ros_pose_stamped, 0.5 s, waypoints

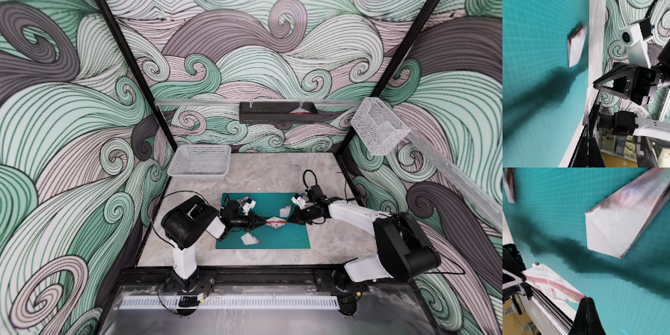R 237 -128 51, 3 63 -77, -1 -77 -63, 0. L 223 -5 63, 5 -96 -28, -1 -28 96, 1. Camera -58 59 800, 65 0 -76, 0 -100 0
right_pose: {position: {x: 0.2365, y: -0.1283, z: 0.0514}, orientation: {x: -0.942, y: 0.010, z: -0.011, w: 0.336}}
right_gripper: {position: 0.0000}
left_pose: {position: {x: 0.2225, y: -0.0045, z: 0.0625}, orientation: {x: 0.799, y: 0.012, z: 0.022, w: 0.601}}
left_gripper: {position: 0.0010}

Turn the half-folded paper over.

right_pose: {position: {x: 0.2740, y: -0.1475, z: 0.0638}, orientation: {x: -0.950, y: -0.066, z: 0.022, w: 0.305}}
left_pose: {position: {x: 0.2834, y: 0.0085, z: 0.0795}, orientation: {x: 0.796, y: 0.057, z: 0.146, w: 0.584}}
left_gripper: {position: 0.0000}
